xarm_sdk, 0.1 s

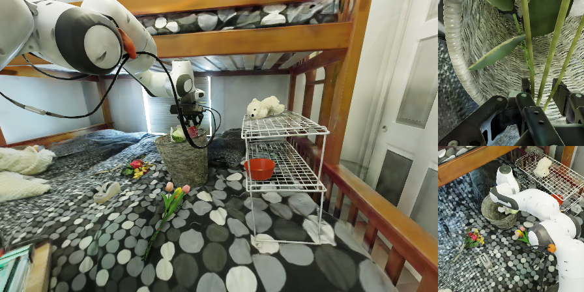R 727 411 281, 26 25 -93, -67 74 1, 29. Camera 241 -387 476, 61 73 -30, 76 -64 -1
arm.set_servo_cartesian([726.8, 411.2, 280.9, 179.7, 21.1, -137.8])
arm.set_gripper_position(281)

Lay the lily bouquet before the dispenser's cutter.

arm.set_servo_cartesian([736.3, 418.4, 276.0, 180.1, 21.9, -139.1])
arm.set_gripper_position(0)
